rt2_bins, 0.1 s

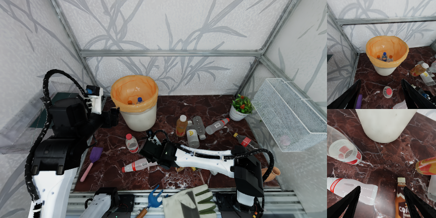R 238 97 120, 58 21 -78, 45 -89 10, 86. L 286 282 394, 90 -9 -43, -11 -99 0, 80. Camera -49 59 795, 64 0 -77, -1 -100 0

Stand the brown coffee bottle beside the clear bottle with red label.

0 128 121 127 123 140 126 13 128 128 128 128 128 128 29
